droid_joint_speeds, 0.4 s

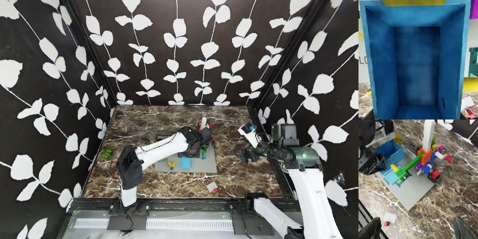R joints 2 53 72 -72 -31 -33, 202 -214 304, 51 53 -68, 71 -71 -2, 87. L joints -58 106 95 -73 -13 -57, 229 10 164, 25 2 -97, 0 -100 -2, 62. Camera -124 59 883, 63 0 -77, 1 -100 1

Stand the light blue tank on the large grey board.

[0.00, 0.00, 0.00, 0.00, 0.00, 0.00, 0.05, 0.01, 0.01, -0.28, 0.28, 0.00, 0.00, 0.77]
